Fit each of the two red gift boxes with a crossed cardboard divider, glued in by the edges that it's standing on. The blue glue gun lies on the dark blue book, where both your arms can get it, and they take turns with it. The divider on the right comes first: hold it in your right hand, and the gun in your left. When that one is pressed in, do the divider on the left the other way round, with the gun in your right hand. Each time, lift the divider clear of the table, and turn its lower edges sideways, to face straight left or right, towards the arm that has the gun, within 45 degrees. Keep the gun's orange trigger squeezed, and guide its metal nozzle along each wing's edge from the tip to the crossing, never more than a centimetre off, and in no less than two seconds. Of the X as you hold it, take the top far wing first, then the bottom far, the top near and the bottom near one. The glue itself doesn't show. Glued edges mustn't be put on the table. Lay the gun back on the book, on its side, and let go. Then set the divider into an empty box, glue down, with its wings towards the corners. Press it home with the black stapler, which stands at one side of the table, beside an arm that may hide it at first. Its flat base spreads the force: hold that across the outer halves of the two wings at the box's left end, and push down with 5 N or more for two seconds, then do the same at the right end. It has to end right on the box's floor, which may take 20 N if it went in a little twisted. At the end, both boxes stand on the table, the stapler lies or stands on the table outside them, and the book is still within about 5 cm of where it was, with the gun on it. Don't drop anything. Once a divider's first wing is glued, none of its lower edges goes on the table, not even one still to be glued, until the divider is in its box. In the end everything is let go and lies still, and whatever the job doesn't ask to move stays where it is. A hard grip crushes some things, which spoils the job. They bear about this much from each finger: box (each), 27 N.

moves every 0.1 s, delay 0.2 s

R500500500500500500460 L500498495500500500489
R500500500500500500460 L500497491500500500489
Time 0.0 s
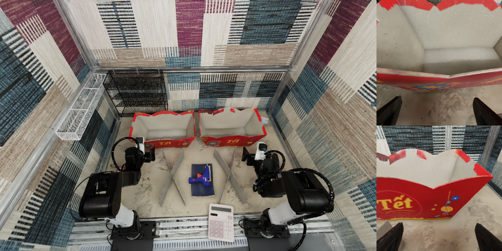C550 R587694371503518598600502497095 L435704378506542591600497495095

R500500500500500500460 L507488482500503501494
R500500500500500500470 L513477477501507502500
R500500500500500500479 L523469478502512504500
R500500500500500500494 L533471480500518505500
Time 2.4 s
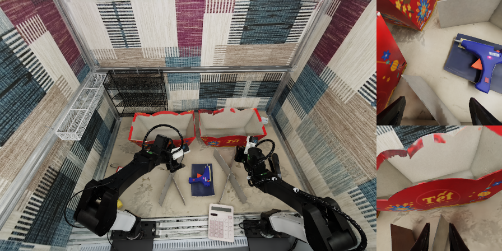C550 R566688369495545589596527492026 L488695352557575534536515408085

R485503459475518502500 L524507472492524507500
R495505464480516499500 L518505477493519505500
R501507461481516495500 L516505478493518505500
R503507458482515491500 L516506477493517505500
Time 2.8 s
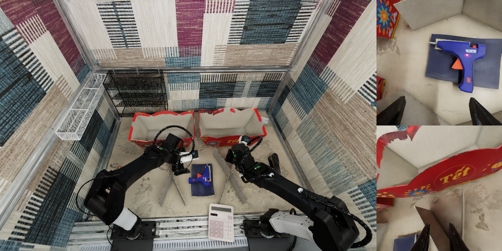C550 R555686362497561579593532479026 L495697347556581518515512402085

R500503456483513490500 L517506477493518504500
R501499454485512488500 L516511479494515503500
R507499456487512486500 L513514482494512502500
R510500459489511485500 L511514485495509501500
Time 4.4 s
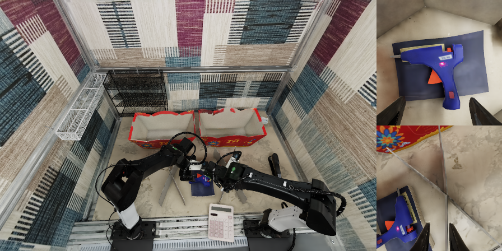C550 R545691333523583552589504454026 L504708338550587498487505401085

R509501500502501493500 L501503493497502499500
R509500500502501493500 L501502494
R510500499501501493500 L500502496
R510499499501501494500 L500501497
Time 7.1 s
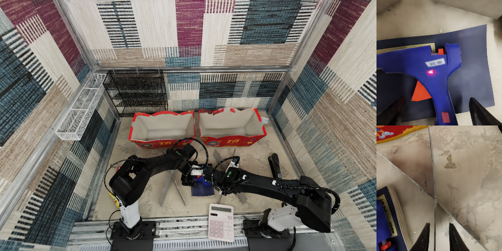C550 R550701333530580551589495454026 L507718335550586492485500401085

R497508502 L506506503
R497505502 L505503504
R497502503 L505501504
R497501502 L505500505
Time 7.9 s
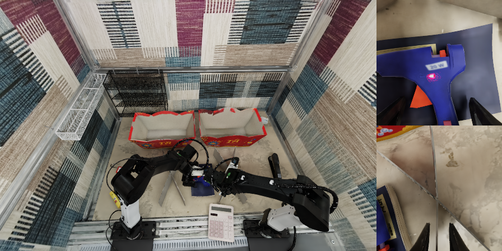C550 R549703333530580552589496454026 L508720335551586492485500401085

L502499502
hold
hold
R500500499500500500474 L501499501501500500460
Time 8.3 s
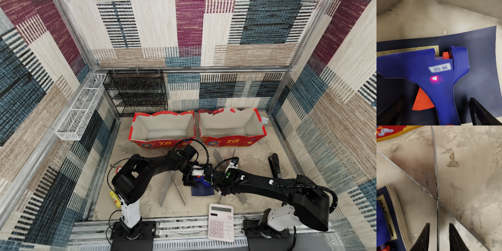C550 R549704334530580552589497454026 L508720336551586493486500401085

R500500499500500500474 L500499501501501500460
R500500500500500500490 L500499501501501500460
L499500500501501501460
L499500500501500501460
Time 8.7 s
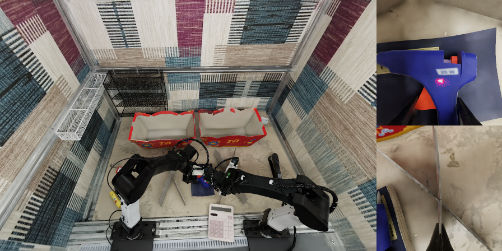C550 R549704334530580552589497454001 L509720336552585493486500401050

L499500501501500501460
L499500501501500501461
L499500502501500501462
L499500502501500501462
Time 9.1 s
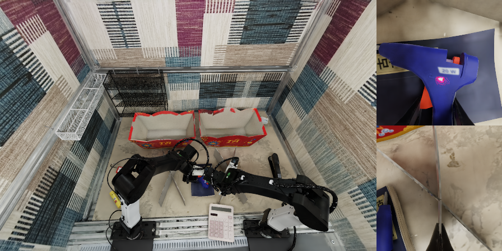C550 R549704334529580552589497454001 L509720336552585493486500401039

L499500502501500501462
L499500502
L499500502
L499500502
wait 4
R500497500
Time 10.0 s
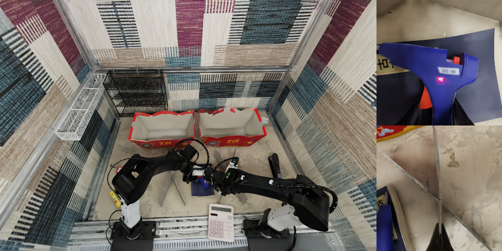C550 R549704334529580552589497454001 L509720336552585493486500401039

R500493500
R499484500
R499475500
R499465500
R497458500502500503499
R493457498505500509499 L499495500
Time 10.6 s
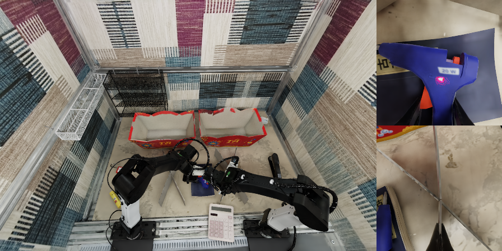C550 R550701333531580551589495455001 L509720336552585493486500401039

R490459496507500513499 L498490500
R489460495508499518499 L496478500
R487458496507499521499 L495466500
R490454497503498523499 L489455501505502498490
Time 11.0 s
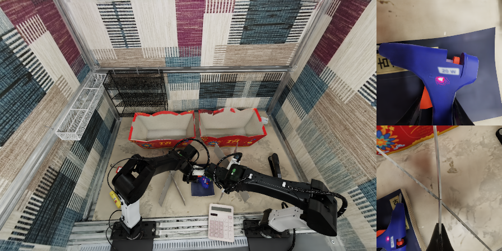C550 R549691333526580554589502455001 L509720336550586493486500401039

R491450498500497524499 L484446504511505497490
R495449498497495523499 L479447506517507497490
R499449499495493522499 L476454506520509499490
R499452498494492522499 L476461506522510501490
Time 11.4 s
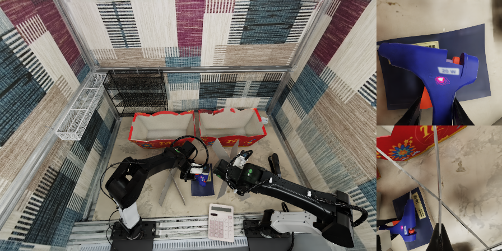C550 R548679332509582557587521456001 L504711337547588497484505401039

R496454497495491523499 L474467505522511503490
R491457497496493524499 L473469505522510505490
R486459498497495525499 L474468507523509505490
R482461501498497525499 L475463509524508505490
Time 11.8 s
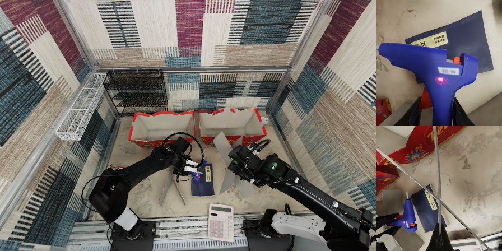C550 R551667333492585552582535455001 L497699340545588513474527407039

R481462504499499526499 L476460511525507506490
R480462506501500527499 L477457512524506506490
R478462509502502528499 L479455513524506506490
R479466508504501523499 L486464511518504503490
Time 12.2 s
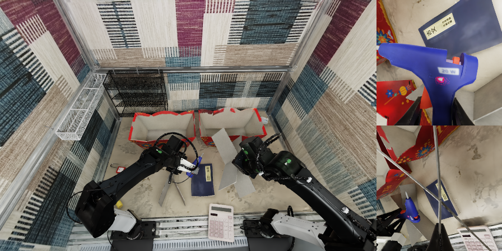C550 R550661333479586547575545452001 L490690343540587528465543417039

R477462512507501525499 L487458513520504503490
R476458516508502527499 L487453515523503503490
R475454520510502530499 L485447516526503504490
R474452522512502531499 L484443517529503504490
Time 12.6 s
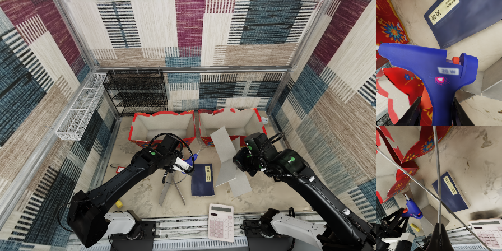C550 R548659334467583544564554445001 L483682346533584543455554429039

R472450523513500532499 L484442517529503505490
R471451523514499531499 L484443517530503506490
R471451525513498531499 L485440518530502506490
R471449526514497531499 L486436518531502506490
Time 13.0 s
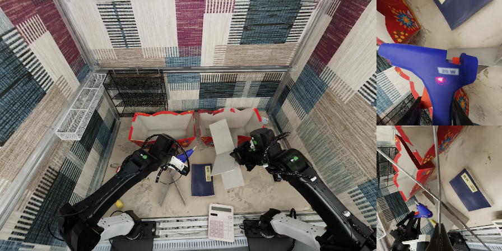C550 R544653340454574549548568444002 L477671349527577558445562444039

R471444530514495532499 L486431517532501506490
R471444531513493531499 L486426517532501507490
R472445530512491529499 L493427515531500506490
R474444526513490527499 L500429513529499504490
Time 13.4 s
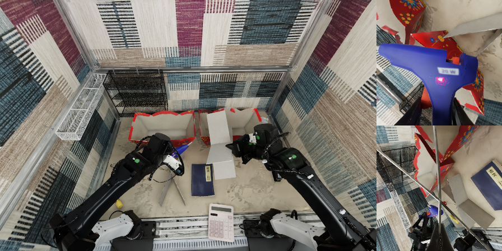C550 R539647347440560554530578446002 L471660352519566573435564459039

R478446517513490523499 L507444510522499500490
R483447510514491519499 L509456508517499496490
R486450505514492515499 L509465508513498494490
R489453503514493512499 L510472507510498493490
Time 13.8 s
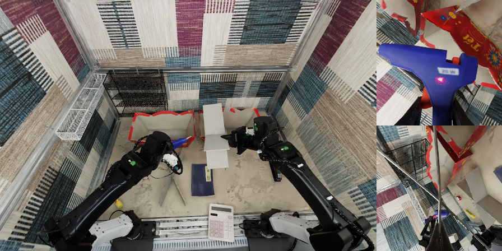C550 R535644355430549552516582445002 L470648355514554583427562472039

R490456502514494510499 L509474507509499492490
R492458501514495509499 L506474506509499490490
R492458500514495509499 L505473506509499490490
R493459500514496508499 L505473505509499490490
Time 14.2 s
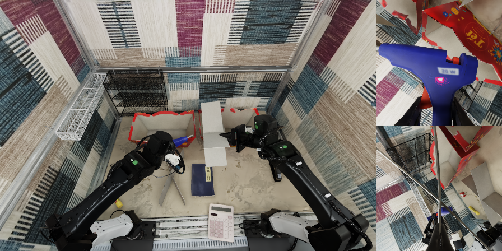C550 R534642356426545550514583446002 L471647355512553584425560473039

R493460500513496508499 L505473505509499490490
R494463500513496507499 L505475505509499490490
R496470500511497506499 L504479504507499491490
R498481500507498504499 L503485502505499493490
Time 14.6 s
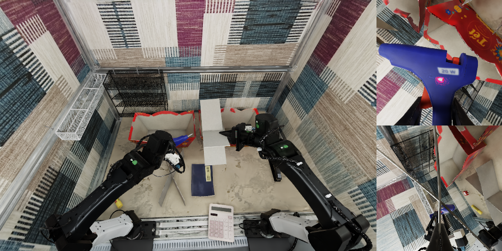C550 R532638357424540551512586449002 L472645356513550585426562475039

R500489499504500502499 L501489501503500496490
R501494500 L501494500502500498490
R501497500
hold
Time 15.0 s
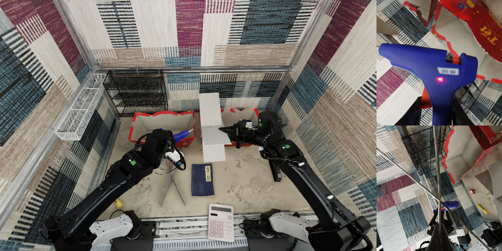C550 R531633357421534551509589456002 L472641357515545588430568477039

L500502499
R501502501 L500503500
R501502501 L500503499
R501502501 L499503500
R501502501 L499502500
R501502501 L499502500
R501502500 L500502500
L500502500
L499502500
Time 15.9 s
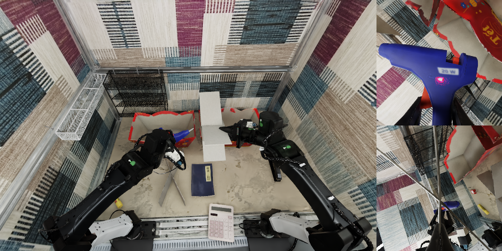C550 R532632357421533552509590457002 L473640357516544588431569478039

L499502500
L500502499
L500502499
L500500503499499500490
L499499507
L500494517498497498490
L501489528498496496490
L502485537497495494490
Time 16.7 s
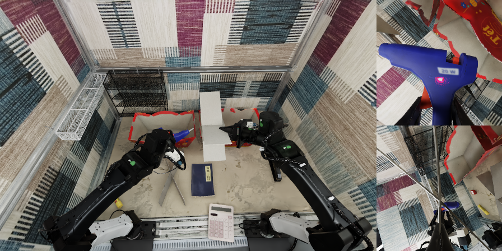C550 R532632357421533552509590457002 L472639357515544588431569478039

L504486540497495493490
L505489535497497493490
L505490535496497493490
L505490536496497493490
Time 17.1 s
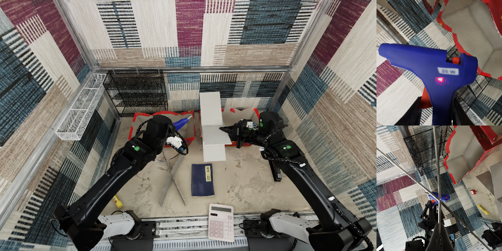C550 R532632357421533552509590456002 L472633369511543590436572473039

L505489537496496493490
L507490538496497492490
L508492538495497492490
L508495534495498493490
